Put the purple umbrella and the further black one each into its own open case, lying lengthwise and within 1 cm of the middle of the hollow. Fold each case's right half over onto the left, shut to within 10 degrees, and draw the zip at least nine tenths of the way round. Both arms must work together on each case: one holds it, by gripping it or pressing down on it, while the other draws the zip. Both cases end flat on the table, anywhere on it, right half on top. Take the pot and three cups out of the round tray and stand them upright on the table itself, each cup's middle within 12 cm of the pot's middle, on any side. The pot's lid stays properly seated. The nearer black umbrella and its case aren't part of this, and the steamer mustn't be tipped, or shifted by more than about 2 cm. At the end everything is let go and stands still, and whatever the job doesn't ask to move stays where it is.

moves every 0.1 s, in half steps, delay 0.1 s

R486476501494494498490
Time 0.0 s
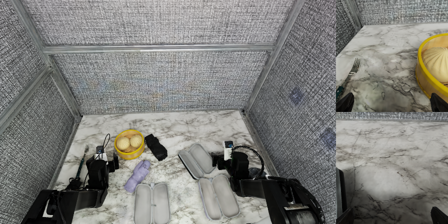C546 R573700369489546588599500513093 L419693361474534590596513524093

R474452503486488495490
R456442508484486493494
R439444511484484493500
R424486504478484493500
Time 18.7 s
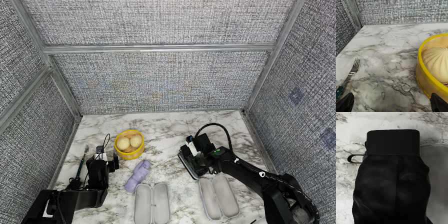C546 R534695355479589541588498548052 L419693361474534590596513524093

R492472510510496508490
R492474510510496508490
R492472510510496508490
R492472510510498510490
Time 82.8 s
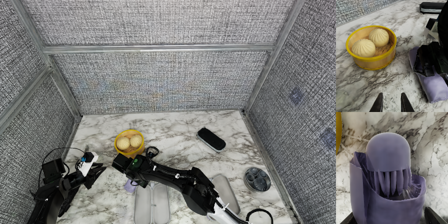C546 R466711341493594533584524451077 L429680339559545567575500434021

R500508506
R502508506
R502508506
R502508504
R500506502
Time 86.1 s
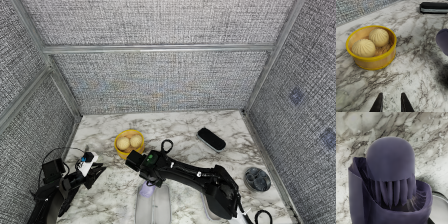C546 R487698333500597525591510460055 L429680339559545567575500434021

R556448495510474510490
R532448502511480513490
R534448502511480513490
R540452500511480513490
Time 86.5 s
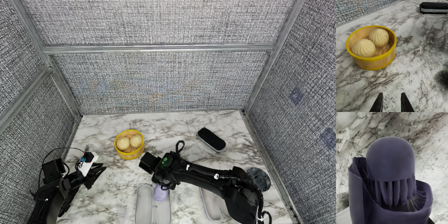C546 R499697329500597523595507470055 L429680339559545567575500434021

R560456493510478508490
R540452500510482508490
R540454500510482508490
R544460496510478508490
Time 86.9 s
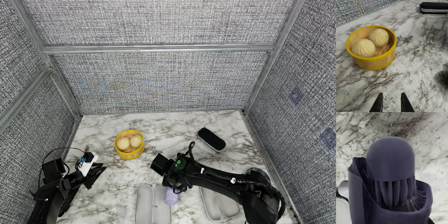C546 R510696326499597523597506478055 L429680339559545567575500434021

R565466489508476504490
R546462496508482506490
R542462498510482506490
R548468494508478506490
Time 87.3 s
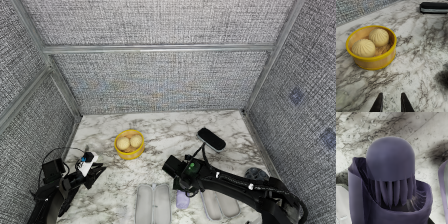C546 R520695323499598522599504487055 L429680339559545567575500434021

R567472487506476502490
R548468494508482504490
R546468494508480504490
R551474490508478502490
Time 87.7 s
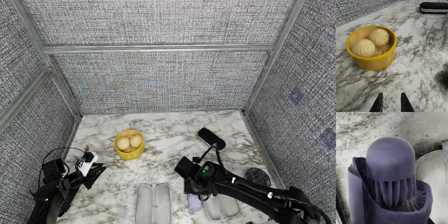C546 R531695320499598521600502495055 L429680339559545567575500434021

R565476487506478502490
R548474492508480502490
R540474494506480502490
R532478496506482502490
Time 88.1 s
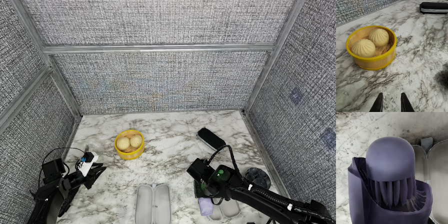C546 R542694316499598520600500504055 L429680339559545567575500434021

R532480498506484502490
R528480497506486502490
R520478499506488504490
R514480503508490504490
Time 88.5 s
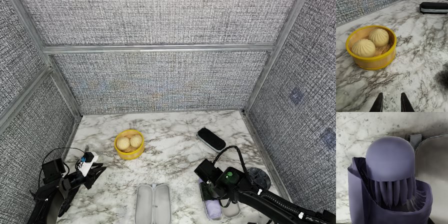C546 R548694314499598519599499510055 L429680339559545567575500434021

R512480503508492504490
R512480505508492504490
R512480505508494504490
R512480505508494504490
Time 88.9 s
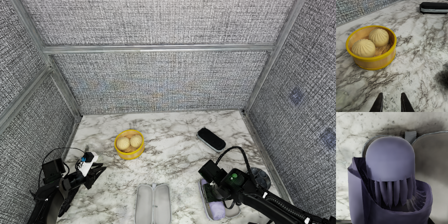C546 R551694313499598519599498514055 L429680339559545567575500434021

R504480506508494504490
R500480508508496506490
R496480510508498506490
R494480510508498506490
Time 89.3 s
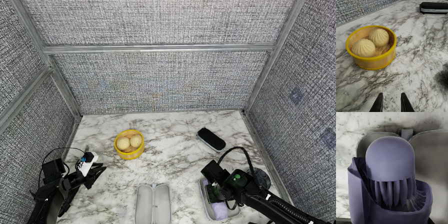C546 R553694313500598519599497516055 L429680339559545567575500434021

R494480510508498506490
R493480512508500506490
R494482510508500506490
R494484510506500504490
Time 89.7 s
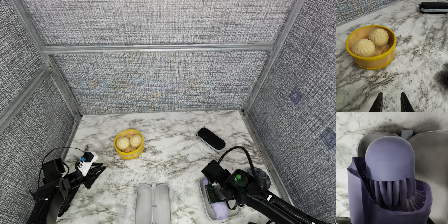C546 R553693313499598520599498516055 L429680339559545567575500434021

R494488510504500504490
R494490510
R494492508
R496494506
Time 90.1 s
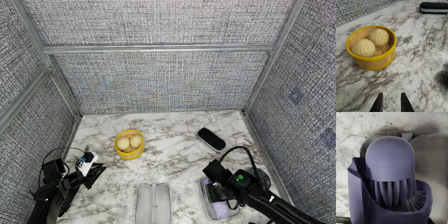C546 R552692313497598521599499516055 L429680339559545567575500434021

R496498502
hold
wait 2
R494520508
R487542513
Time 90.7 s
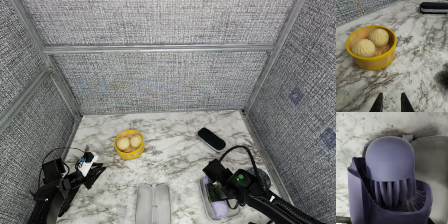C546 R552692314497598522599500516055 L429680339559545567575500434021

R489562511
R496574504
R500560496
R492548498
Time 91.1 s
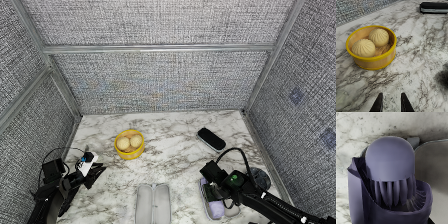C546 R551699315497598521599499516055 L429680339559545567575500434021

R488540499
R490538496
R490536492
R490532492
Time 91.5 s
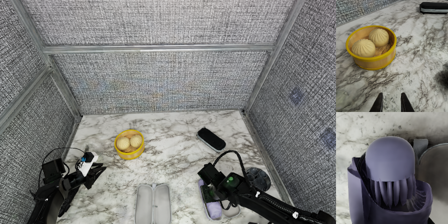C546 R549703316496597522599500517055 L429680339559545567575500434021

R492530490
R496526490
R498526490
R498528490
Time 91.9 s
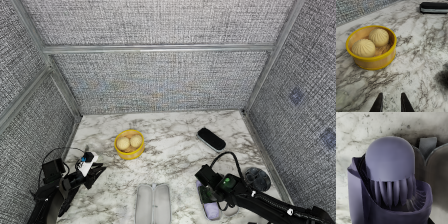C546 R546705316495597522599501517055 L429680339559545567575500434021

R501530488
R505526488
R508522490
R510520490
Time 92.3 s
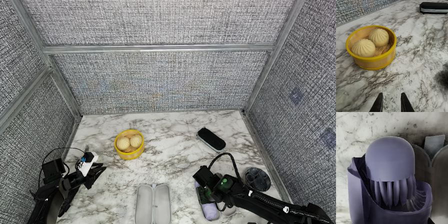C546 R545706316494597522599502517055 L429680339559545567575500434021

R512518491
R513518489
R513518489500502494490
R512516491
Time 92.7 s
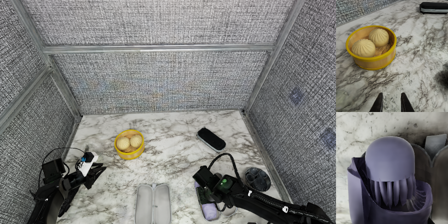C546 R545707316495597522599502516055 L429680339559545567575500434021

R508508496
R504502500
hold
hold
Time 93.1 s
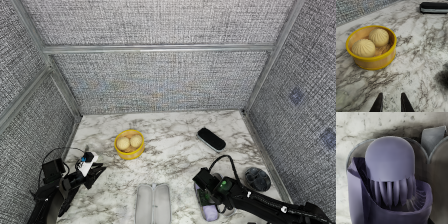C546 R546709315497597522599500515055 L429680339559545567575500434021

R502500500500500500514
R502500500500498500510
R500500500500498500509
hold
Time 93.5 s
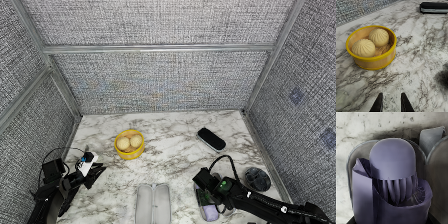C546 R546709315497597523599499515065 L429680339559545567575500434021

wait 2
R500484498
R500466498
R502444498
R502426502
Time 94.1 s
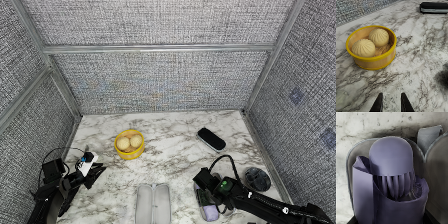C546 R546707315497597523599499516065 L429680339559545567575500434021

R512412497502500504500
R525408489504500504500
R539404478511502511500
R549400472517502517500
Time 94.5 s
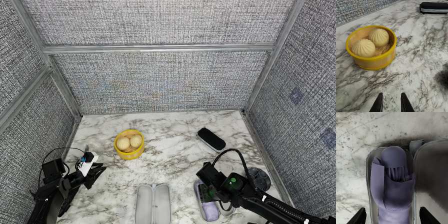C546 R547694316492596528599503516065 L429680339559545567575500434021

R539432476511500513500
R523462485504500504500
R506490490
R500500496494498498500
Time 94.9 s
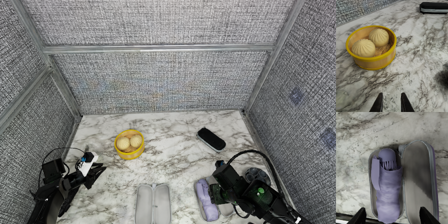C546 R552683313486592537598509515065 L429680339559545567575500434021

R498494498
R496494500
R496492500
R496492502
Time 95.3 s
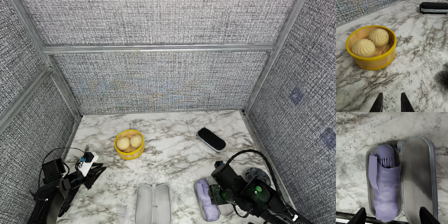C546 R552684312487593535598508516065 L429680339559545567575500434021

R498494502
hold
hold
hold
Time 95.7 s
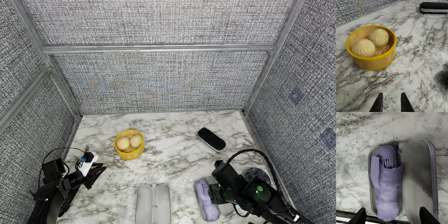C546 R552683313486593535598509516065 L429680339559545567575500434021

hold
R526492509497496514528
R551484519495492528528
R559488521494488534516
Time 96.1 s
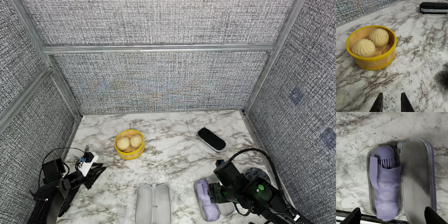C546 R555683314485593534599512513084 L429680339559545567575500434021

R540494508496474534500
R506518498497466528500
R490538494497466522500
R480562491497472516500
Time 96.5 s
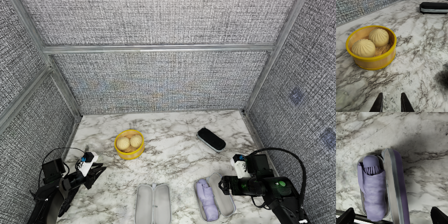C546 R566681318473590534596525511092 L429680339559545567575500434021

R480576491500480510500
R476562495502488508500
R472542501504492506500
R458518502506496504500
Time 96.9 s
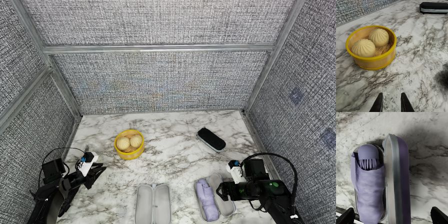C546 R565691316467590528594529518092 L429680339559545567575500434021

R442506495504498504500
R440496491
R446488489500508502500
R448488489498512502500
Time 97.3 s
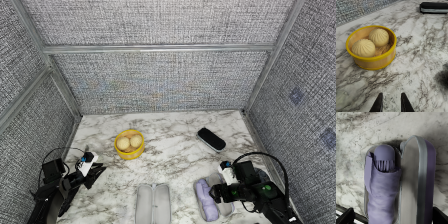C546 R556691315464589528592530525092 L429680339559545567575500434021

R446482493498512502500
R442486497500514504500
R442492499502514504500
R442508501502514502500
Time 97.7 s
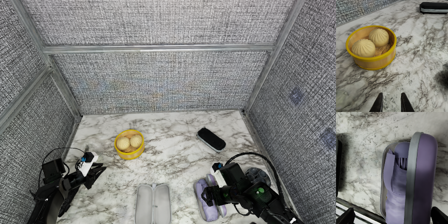C546 R546689312464589527592530526092 L429680339559545567575500434021

R444518501502514502500
R446526503504514502500
R450534506506514504500
R462544504504514502500
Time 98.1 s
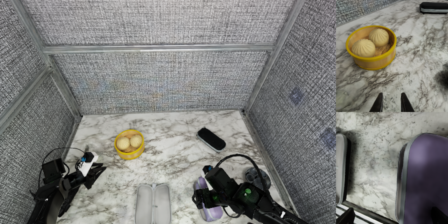C546 R537692310464590525592530525092 L429680339559545567575500434021

R474550505504512502500
R482548507504510502500
R488548507504508502500
R492536506504506502500
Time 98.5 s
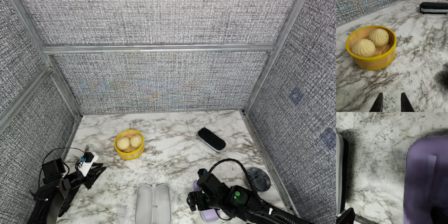C546 R533698310464590527593530522092 L429680339559545567575500434021

R498530502502506500500
R506510494
R510488492496502494500
R522486497495502486500
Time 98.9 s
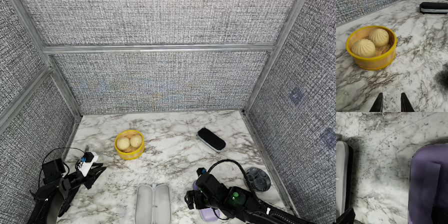C546 R531698311463588530592532521092 L429680339559545567575500434021

R530484505495502480500
R541496518493500470500
R551512525494498464500
R553518523494496462500
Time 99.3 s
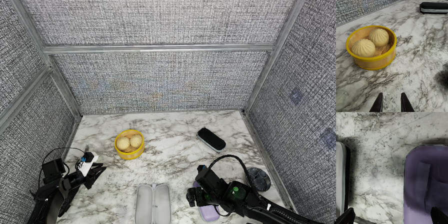C546 R534695313470591527595525520092 L429680339559545567575500434021

R539514512497496472500
R534508510497496476500
R529506511499496480500
R529506515499498480500
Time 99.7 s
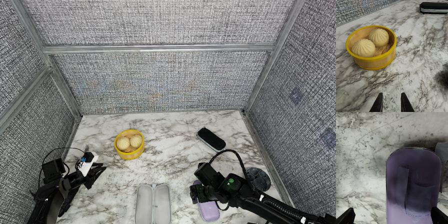C546 R539696315482595524597514521092 L429680339559545567575500434021

R527508513499498480500
R525508511499498480500
R525506511499498482500
R525506511499498482500
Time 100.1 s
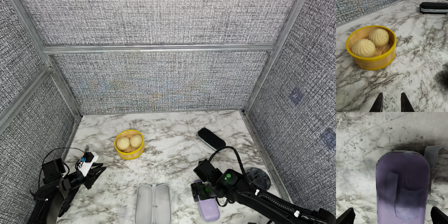C546 R541697317488597522597507521092 L429680339559545567575500434021

R524504509501498486500
R518504505501500488500
R514504501500500492500
R510502500500500492500
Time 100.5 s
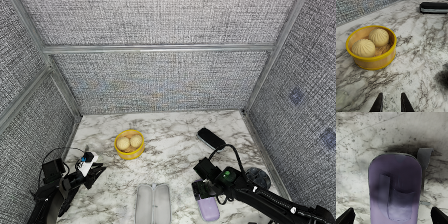C546 R543697319493597521598503522092 L429680339559545567575500434021

R508502502502500494500
R508502502502500494500
R506504500
R504504500
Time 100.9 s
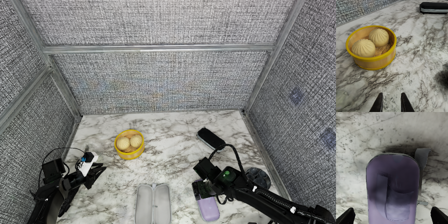C546 R544697319494597522598501522092 L429680339559545567575500434021

R504504498
R502504498
R502502496
R502502496
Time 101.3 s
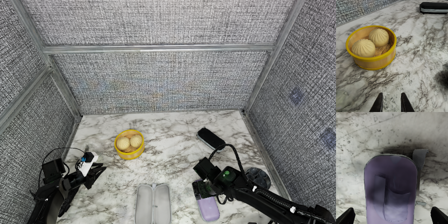C546 R544697319495597522598500522092 L429680339559545567575500434021

R502502498
R500502498
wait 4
R496512502498504500500
R492522504498506500500
R492534510
R491538514
R491538518
R489534519504502504500
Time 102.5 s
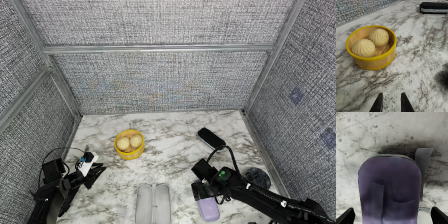C546 R544703319498598520598498521092 L429680339559545567575500434021

R489524517504502504500
R491520516504502504500
R493518516504502504500
R495520512
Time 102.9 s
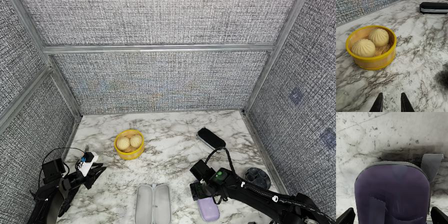C546 R543707321497598521598498520092 L429680339559545567575500434021

R496516510
R496514510
R496516510
R496520508
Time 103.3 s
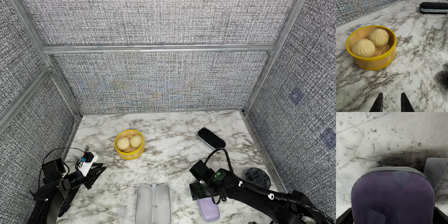C546 R543709322497598521598499520092 L429680339559545567575500434021

R498518508
R496512508
R496506508
R498504506
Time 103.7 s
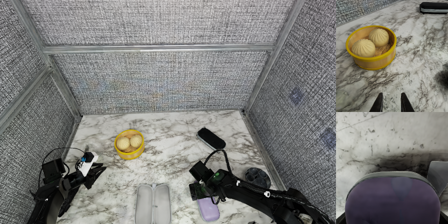C546 R543711322497598521598499520092 L429680339559545567575500434021

R498504502
hold
hold
hold
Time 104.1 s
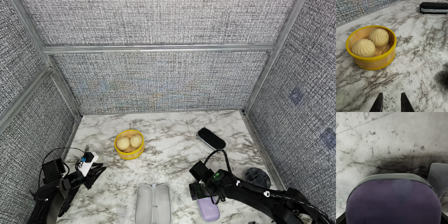C546 R543711323497598522598499520092 L429680339559545567575500434021

hold
hold
hold
hold
R500500500500500502460 L500500500500500500509
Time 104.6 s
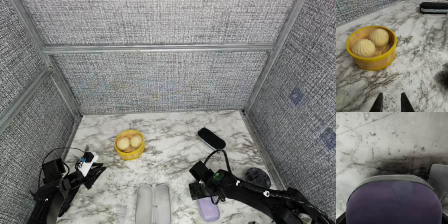C546 R543712323496597522598499520092 L429680339559545567575500434021

R500500500500500502460 L500500500500500500509
R500500498500500500460 L500500500500500500505
R500500498500500500460
R500500498500500500460
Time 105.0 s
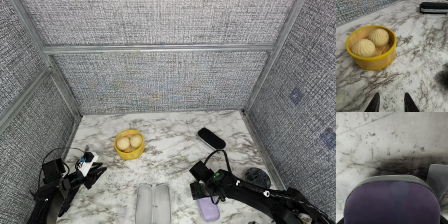C546 R543712323496597522598499520083 L429680339559545567575500434029

hold
L520500491500494500500
L541500484500488500500
R500484498 L563500475500480500500
R500466500 L569498479500472500500
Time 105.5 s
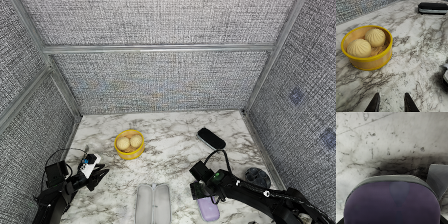C546 R543712323496597522598499520083 L434680336559545567575499434029

R500464500 L540496494500472500500
R496436504 L534498500498466498500
R489408511504500504490 L536500502498462500500
R485410517508500506490 L534504498498468500500
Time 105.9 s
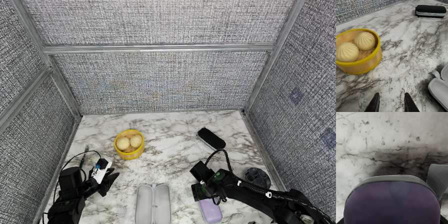C546 R544709321499598519598497520083 L446680332555545571579500439029

R489414515508500506490 L532496502502464500500
R498424506504502502490 L530498507502456500500
R500438502 L528504505500464500500
R495444516502514502490 L526500509502460498500
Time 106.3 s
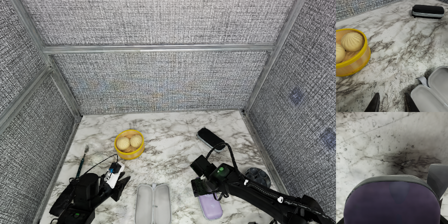C546 R543700322497598520598499520083 L459681327552546572581500442029

R491452526504524502490 L521492515506454498500
R491460526504526502490 L523488513508462498500
R490470534506534502490 L527486513508460496500
R492478536506540500490 L529482517510454496500
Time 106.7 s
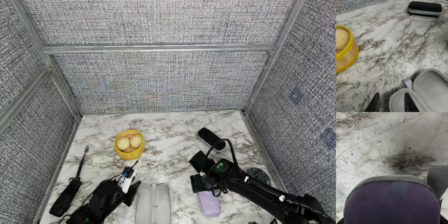C546 R542696324498598519599500512083 L468682325545549574585500448029

R492478536508536500490 L531474516512464495500
R492476542508540498490 L537460518516462491500
R490472546510544500490 L539450522519458487500
R490472542510538500490 L541448518519466485500
